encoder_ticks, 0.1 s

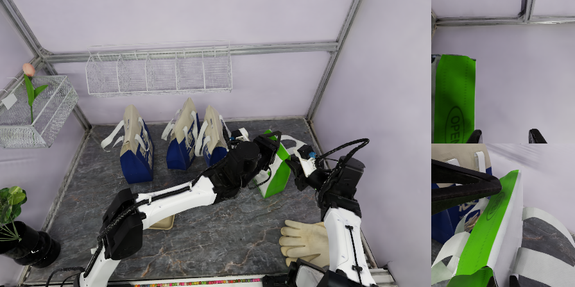R joints -26 60 38 -4 -54 -34, 323 -316 228, 83 48 -27, 54 -82 20, 8. L joints -63 127 111 15 -19 -89, 355 -264 302, 72 -69 -5, 2 -4 100, 39. Camera -88 -67 824, 64 -1 -77, -4 -100 -2
1748,2734,2476,2001,1433,1657,8,1331,3497,3314,2215,1832,1038,39

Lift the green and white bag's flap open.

1748,2734,2476,2001,1433,1657,7,1331,3508,3319,2212,1836,1036,40
